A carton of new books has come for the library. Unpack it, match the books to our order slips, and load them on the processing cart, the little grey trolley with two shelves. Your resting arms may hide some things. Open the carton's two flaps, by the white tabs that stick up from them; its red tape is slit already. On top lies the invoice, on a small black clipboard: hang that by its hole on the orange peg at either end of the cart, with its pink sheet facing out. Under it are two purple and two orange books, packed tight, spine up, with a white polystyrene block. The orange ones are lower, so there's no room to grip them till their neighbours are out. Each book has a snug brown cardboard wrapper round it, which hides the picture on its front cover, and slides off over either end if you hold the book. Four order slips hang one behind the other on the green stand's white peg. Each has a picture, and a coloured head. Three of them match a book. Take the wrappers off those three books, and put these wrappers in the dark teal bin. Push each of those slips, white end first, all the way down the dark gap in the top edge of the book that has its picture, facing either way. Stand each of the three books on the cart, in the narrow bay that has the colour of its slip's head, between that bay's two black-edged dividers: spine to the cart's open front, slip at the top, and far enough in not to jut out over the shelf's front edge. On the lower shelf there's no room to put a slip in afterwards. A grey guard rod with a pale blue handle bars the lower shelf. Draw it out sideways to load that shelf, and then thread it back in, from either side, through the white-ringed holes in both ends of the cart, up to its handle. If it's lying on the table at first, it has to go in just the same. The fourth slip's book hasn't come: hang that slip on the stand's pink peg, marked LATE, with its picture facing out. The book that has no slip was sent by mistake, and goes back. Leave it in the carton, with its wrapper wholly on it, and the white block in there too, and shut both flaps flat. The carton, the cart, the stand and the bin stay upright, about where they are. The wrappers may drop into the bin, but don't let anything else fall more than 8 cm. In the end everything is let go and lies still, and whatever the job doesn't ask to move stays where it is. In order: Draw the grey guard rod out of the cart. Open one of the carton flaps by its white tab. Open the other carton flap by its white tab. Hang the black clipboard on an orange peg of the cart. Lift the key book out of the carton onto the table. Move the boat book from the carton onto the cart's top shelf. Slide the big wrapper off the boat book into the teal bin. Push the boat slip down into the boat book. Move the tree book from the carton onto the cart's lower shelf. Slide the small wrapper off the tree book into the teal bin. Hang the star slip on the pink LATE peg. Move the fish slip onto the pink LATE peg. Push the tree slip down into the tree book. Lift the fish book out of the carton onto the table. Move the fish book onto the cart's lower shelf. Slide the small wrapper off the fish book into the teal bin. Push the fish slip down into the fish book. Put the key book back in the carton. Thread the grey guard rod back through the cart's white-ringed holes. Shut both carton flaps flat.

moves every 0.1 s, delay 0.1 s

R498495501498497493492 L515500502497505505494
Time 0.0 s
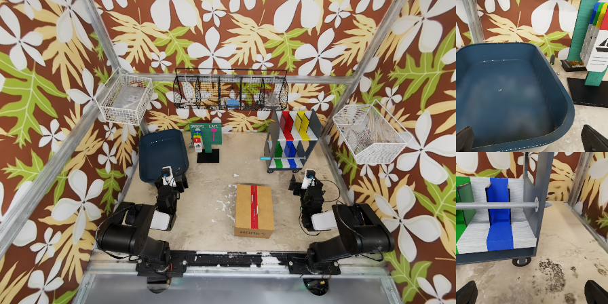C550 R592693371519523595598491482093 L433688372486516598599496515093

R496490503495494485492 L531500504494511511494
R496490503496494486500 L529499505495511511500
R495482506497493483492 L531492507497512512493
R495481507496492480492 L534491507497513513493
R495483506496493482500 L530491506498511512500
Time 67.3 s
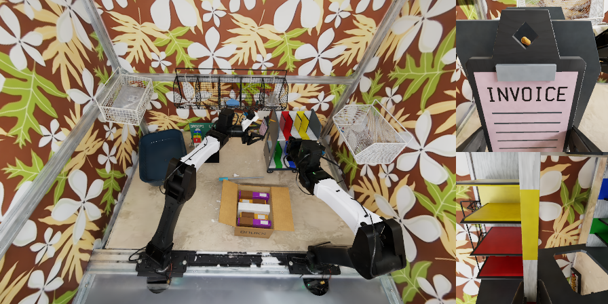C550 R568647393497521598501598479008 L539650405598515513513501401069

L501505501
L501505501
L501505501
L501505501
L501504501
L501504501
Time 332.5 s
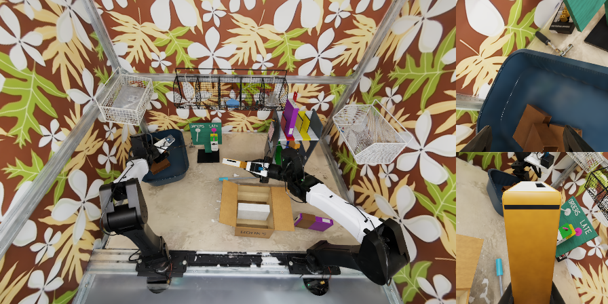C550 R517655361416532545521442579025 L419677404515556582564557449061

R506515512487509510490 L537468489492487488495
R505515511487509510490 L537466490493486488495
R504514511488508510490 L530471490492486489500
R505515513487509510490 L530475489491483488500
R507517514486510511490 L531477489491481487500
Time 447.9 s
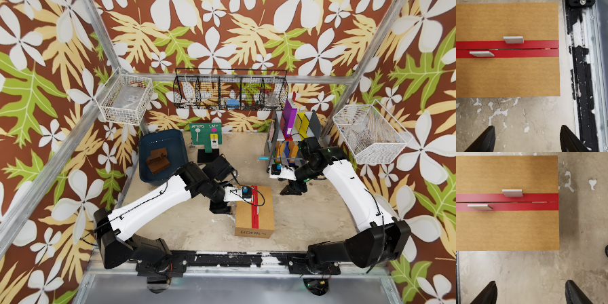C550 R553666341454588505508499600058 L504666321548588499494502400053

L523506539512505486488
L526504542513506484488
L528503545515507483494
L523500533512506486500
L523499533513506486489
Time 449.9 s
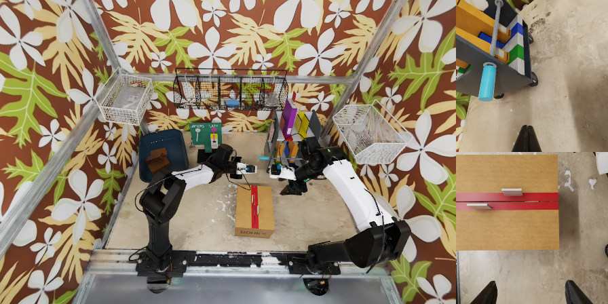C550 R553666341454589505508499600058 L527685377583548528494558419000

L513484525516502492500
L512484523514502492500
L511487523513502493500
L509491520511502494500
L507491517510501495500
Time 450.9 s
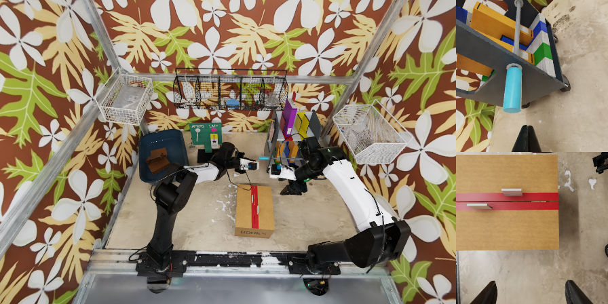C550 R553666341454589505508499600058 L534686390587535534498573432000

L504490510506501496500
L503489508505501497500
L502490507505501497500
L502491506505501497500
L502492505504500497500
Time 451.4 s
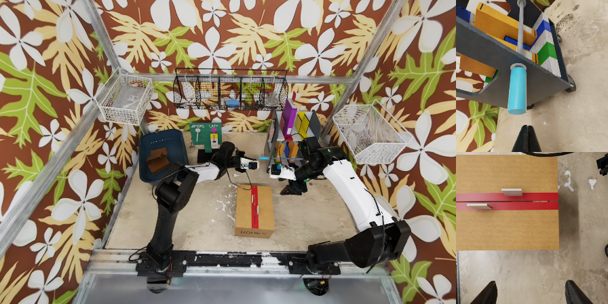C550 R553666341454589505508499600058 L534686391588533534498575434000

L502493505503500498500
L502494503
L501496502
hold
hold
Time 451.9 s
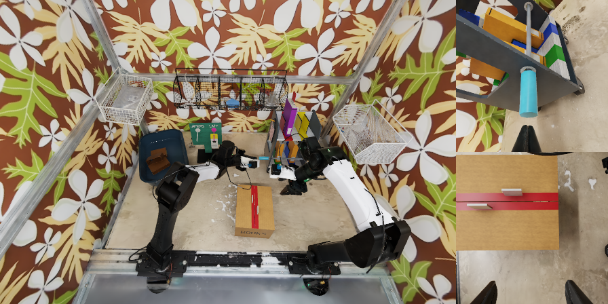C550 R553666341454589505508499600058 L535684393589530535500577436000

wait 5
L500502500
hold
hold
L502502500
L504502500500501500500
L506501500
L508499500
L510498499501502499500
L511498498
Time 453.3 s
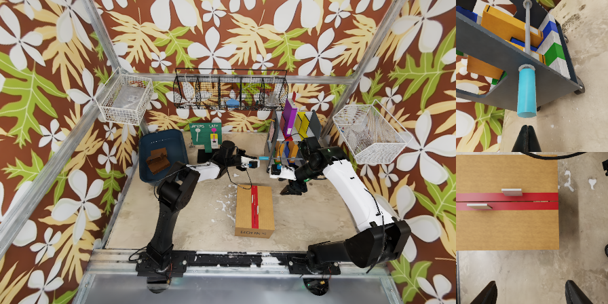C550 R553666341454589505508499600058 L535685393589530535500577436000

L511499498
L511499497501502499500
L511497496
L509496496
L507496496
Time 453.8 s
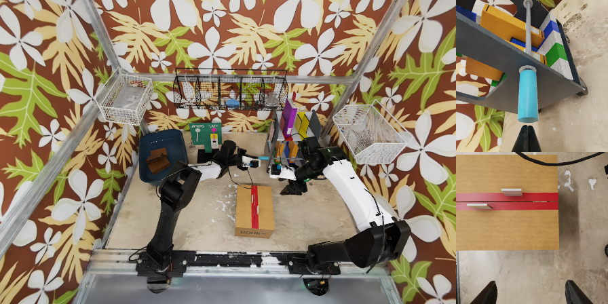C550 R553666341454589505508499600059 L537685394589529535500577436000

L507496496
L506496496
L506496496
L506496497
L504497498
L502497499
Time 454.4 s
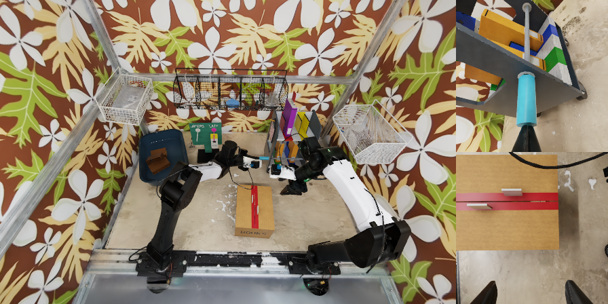C550 R553666341454589505508499600059 L538685393589529534499577437000

hold
hold
hold
L489497495500500500515
L480494491500500500515
L478494489500501500512
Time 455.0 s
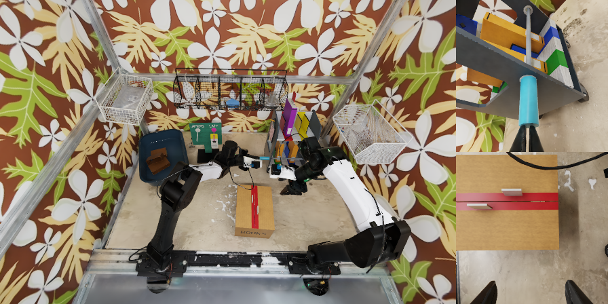C550 R553666341454589505508499600059 L538685393590529534499578437008

L478484486501501500536
L480474489503500499536
L481473488503500499519
L483478488
L484485490
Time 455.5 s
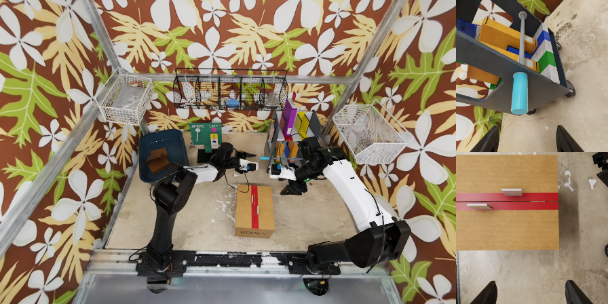C550 R553666341454589505508499600059 L534683388590529532498577436049

L485490491
L485490491
L485488491
L485487491
L487488494
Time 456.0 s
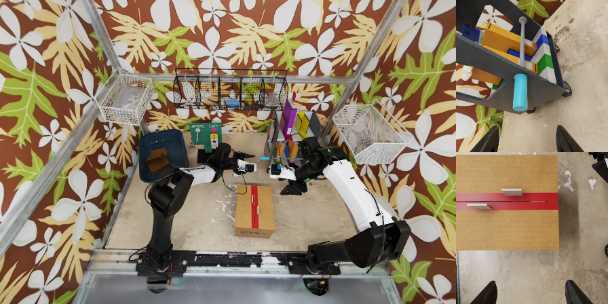C550 R553666341454589505508499600059 L532681386590529532498577436049

L489492495
L490494496
L490495497
L490495497
L490495497
L491495497
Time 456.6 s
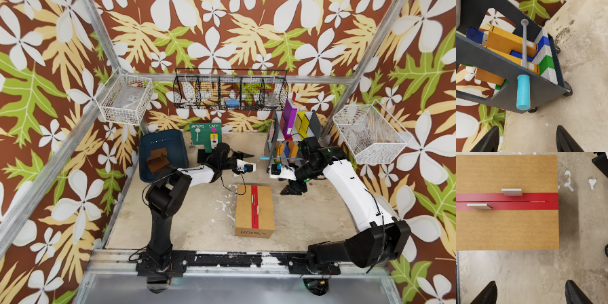C550 R553666341454589505508499600059 L530679385590528532499577436049

L495496498
L498499498
L500503499
L500503499
L500502500
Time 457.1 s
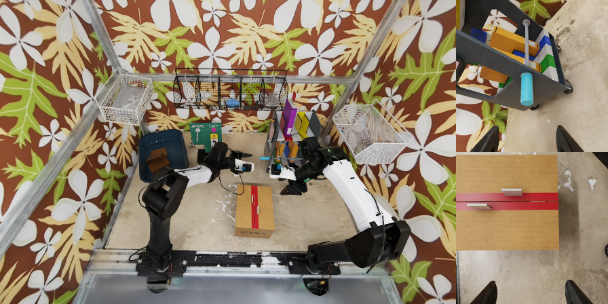C550 R553666341454589505508499600059 L528678384590529533498578437049

hold
hold
hold
hold
hold
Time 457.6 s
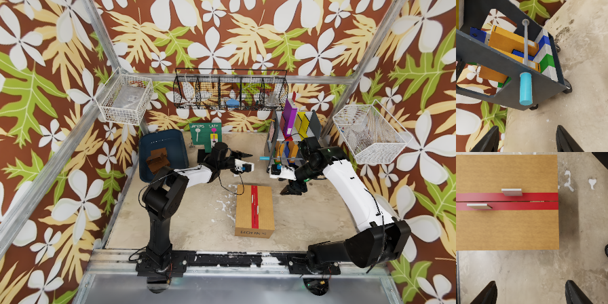C550 R553666341454589505508499600059 L528678384590529533498577437049

hold
hold
hold
hold
hold
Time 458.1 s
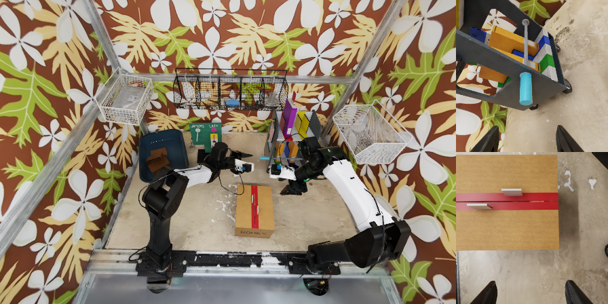C550 R553666341454589505508499600059 L528678384590529533498577437049

hold
hold
hold
hold
hold
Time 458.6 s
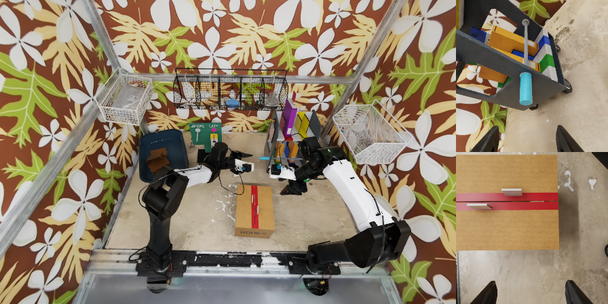C550 R553666341454589505508499600059 L528678384590529533498577437049

done
